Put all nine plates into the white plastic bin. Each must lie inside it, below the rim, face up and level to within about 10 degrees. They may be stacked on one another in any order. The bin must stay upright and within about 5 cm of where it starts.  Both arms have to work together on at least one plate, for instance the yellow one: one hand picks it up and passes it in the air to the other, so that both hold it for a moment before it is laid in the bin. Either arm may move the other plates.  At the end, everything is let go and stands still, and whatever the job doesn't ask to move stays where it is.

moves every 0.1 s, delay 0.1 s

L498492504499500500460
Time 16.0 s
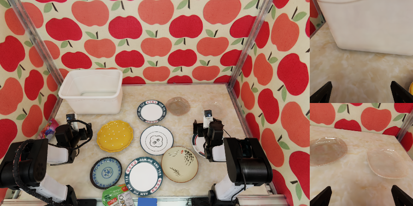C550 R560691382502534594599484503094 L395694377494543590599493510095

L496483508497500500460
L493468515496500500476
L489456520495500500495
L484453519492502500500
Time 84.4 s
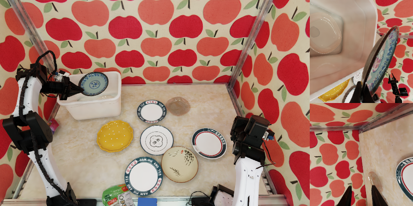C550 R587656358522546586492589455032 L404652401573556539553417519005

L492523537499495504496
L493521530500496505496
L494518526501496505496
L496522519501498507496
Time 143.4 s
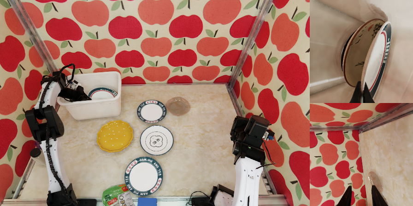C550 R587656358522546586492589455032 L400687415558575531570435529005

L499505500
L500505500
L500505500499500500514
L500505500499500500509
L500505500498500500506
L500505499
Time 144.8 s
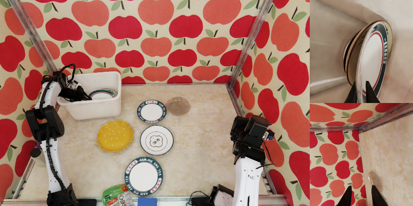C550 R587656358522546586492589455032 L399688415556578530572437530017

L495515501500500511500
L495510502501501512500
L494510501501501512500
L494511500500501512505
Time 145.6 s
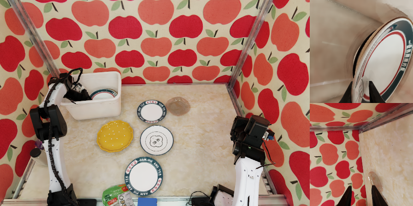C550 R587656358522546586492589455032 L400696416545585527580448531025

L487488495501500505500
L483472492501500505500
L481457490501500505500
L482461492502500505500
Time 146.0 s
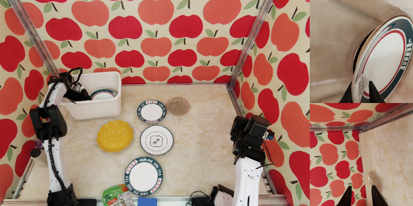C550 R587656358522546586492589455032 L399691415544586527581450530025

L485477492501500504500
L491494490498501503500
L494496492498501503500
L494496495500501503500
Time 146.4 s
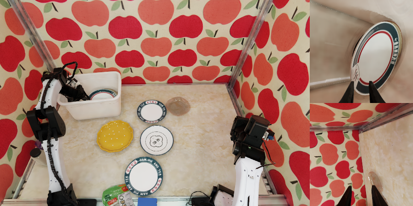C550 R587656358522546586492589455032 L397686414543586528581450530025

L494496497501500503500
L494498497500500503500
L494497497
L495495499
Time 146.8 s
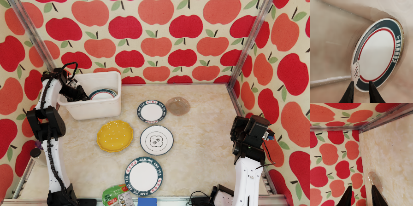C550 R587656358522546586492589455032 L396686414542587527582451530025

L496495500
L498494501
L500494501
L501496501
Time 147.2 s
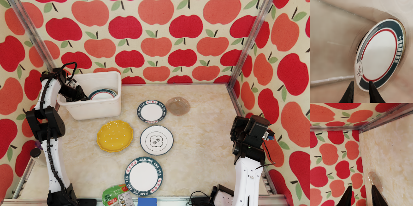C550 R587656358522546586492589455032 L395686413541587527583452530025

L501497501
hold
hold
hold
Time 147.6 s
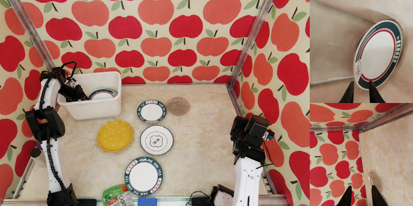C550 R587656358522546586492589455032 L395685413540587528583452530025

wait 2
L500507502498496502500
L499513505497492505500
L501519504496492504500
L503522504497494503500
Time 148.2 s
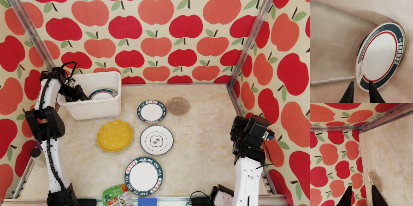C550 R587656358522546586492589455032 L394686414537589528583455534025

L505517503498497502500
L506511505
L508506506
L509507505
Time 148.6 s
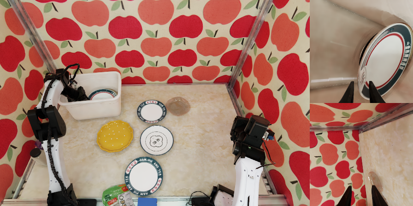C550 R587656358522546586492589455032 L395689414535590527583457536025

L509507505
L508508505
L510509505
L512509505
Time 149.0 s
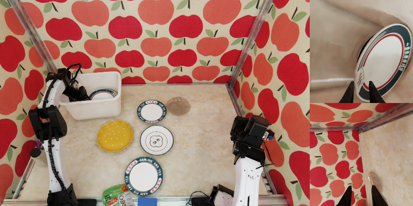C550 R587656358522546586492589455032 L396690415534590527583458536025

L511509505
L510509504
L508509503
L507509503
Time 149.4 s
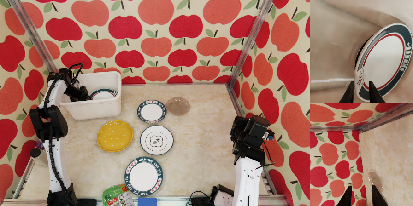C550 R587656358522546586492589455032 L398690416533590528583458537025

L507509503
L507509503
L507509503
L506509502
L505509501
L502509499
